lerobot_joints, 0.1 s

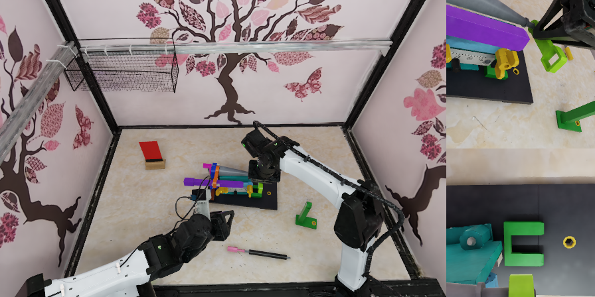R joints 36 110 99 -65 9 43, 355 -79 145, 29 1 -96, -13 -99 -5, 12. L joints -62 52 32 -7 -19 -50, 199 53 188, 70 -58 -43, -27 -76 59, 38. Camera -126 64 894, 64 -1 -77, -3 -100 0
{"right_j1.pos": 36.0, "right_j2.pos": 110.0, "right_j3.pos": 99.2, "right_j4.pos": -65.1, "right_j5.pos": 9.5, "right_j6.pos": 43.2, "right_grip.pos": 13, "left_j1.pos": -61.8, "left_j2.pos": 52.4, "left_j3.pos": 31.8, "left_j4.pos": -6.6, "left_j5.pos": -19.0, "left_j6.pos": -50.4, "left_grip.pos": 42}

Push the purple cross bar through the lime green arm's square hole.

{"right_j1.pos": 36.6, "right_j2.pos": 110.8, "right_j3.pos": 100.3, "right_j4.pos": -65.5, "right_j5.pos": 9.5, "right_j6.pos": 44.2, "right_grip.pos": 0, "left_j1.pos": -61.8, "left_j2.pos": 52.4, "left_j3.pos": 31.8, "left_j4.pos": -6.6, "left_j5.pos": -19.0, "left_j6.pos": -50.4, "left_grip.pos": 42}
